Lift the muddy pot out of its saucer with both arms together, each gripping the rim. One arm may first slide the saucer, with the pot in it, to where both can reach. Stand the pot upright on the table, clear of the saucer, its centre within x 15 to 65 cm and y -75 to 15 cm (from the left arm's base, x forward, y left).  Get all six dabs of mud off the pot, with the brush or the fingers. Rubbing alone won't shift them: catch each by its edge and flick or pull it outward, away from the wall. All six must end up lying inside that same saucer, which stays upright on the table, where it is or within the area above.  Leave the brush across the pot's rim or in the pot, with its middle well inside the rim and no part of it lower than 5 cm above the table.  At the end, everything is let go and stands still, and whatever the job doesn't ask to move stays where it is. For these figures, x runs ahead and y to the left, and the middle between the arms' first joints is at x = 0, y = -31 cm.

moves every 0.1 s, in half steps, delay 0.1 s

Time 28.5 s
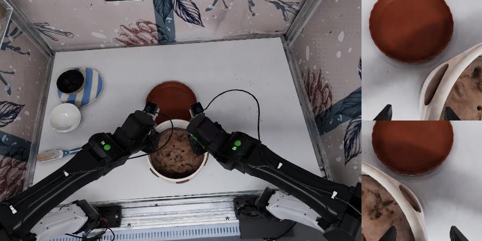C569 R512672305476584549591501541056 L473672306525583549590497457056

hold
hold
R502478498 L500478498
R503454495 L499456494
R506422493 L498424491
R503390495 L500394490
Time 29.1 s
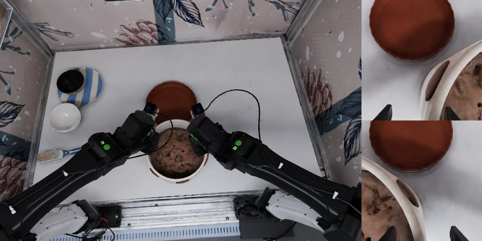C569 R513670304478585548591500541056 L472671306524585548591498458056

R503404503488506508511 L498402500492494492510
R506432510471512510511 L493426505478486489510
R507482524443522518507 L489476520449474480507
R506520536419528524500 L490518535425466470500
R500538535406530536500 L493540537410460463500
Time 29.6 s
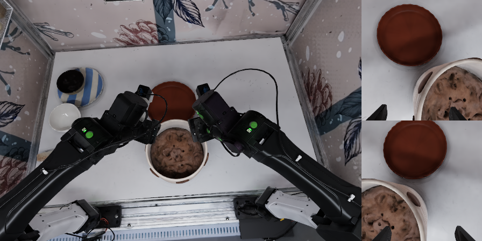C569 R514654310474588539594514532067 L473655310529586543593485467067

R490536526401530545500 L502540529406460454500
R481532518400530551500 L514532520405462450500
R474530515400530553500 L519528517405462448500
R473538512398532551500 L521534515403462449500
R473542508397532548500 L521540509401462451500
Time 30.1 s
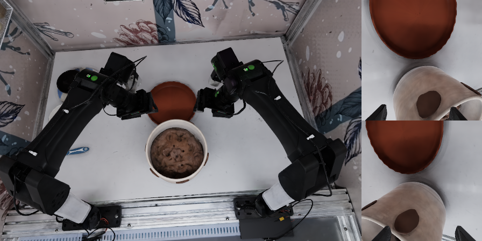C569 R516664322457590494590542489067 L470664321545589504588455512067

R463530483421524539500 L533532483421472461500
R453516463444516530500 L544518461443482471500
R460494458468508522500 L538498457468490480500
R468486470482502514500 L530492466480496487500
R481484485491502510500 L516486483490498491500
